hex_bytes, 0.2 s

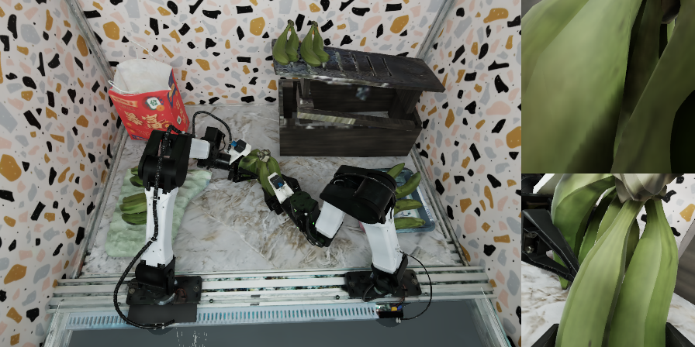R 45 794 496, -48 21 85, 82 -25 52, 74. L -15 803 561, 97 22 -13, -12 -6 -99, 60. Camera 851, 0 83 56, 100 0 0

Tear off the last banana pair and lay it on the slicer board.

78F89B74077179B7D64817FD8038048018008006C5
